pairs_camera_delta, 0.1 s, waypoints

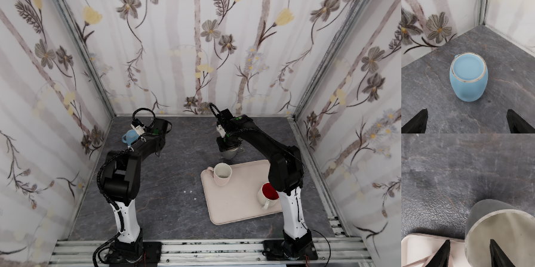R 122 73 977, -10 45 89, 93 -27 24, 47. L -298 32 982, -65 -3 76, 63 -58 52, 93. Camera 900, 2 -63 -77

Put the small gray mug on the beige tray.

R: position x=-4 y=-1 z=+7 rotation rx=+1.2 ry=-1.1 rz=+0.1 grip=-1 | L: position x=+0 y=+0 z=+0 rotation rx=-0.3 ry=+0.4 rz=+0.2 grip=+1
